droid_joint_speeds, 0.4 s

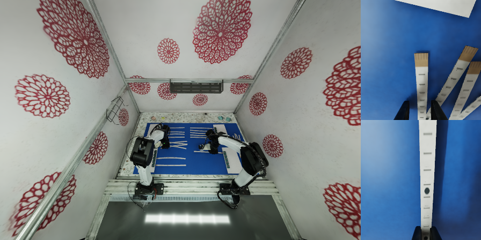R joints 25 101 63 -54 -1 -62, 269 -181 32, -1 0 -100, 100 -7 -1, 8. L joints -14 109 68 -48 6 -116, 323 206 17, 2 -11 -99, 98 20 -1, 23. Camera -94 83 881, 65 0 -76, 0 -100 0

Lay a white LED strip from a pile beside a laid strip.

[-0.03, 0.01, -0.06, 0.07, 0.00, -0.03, 0.95, 0.00, 0.00, 0.00, 0.00, 0.00, 0.00, 0.75]
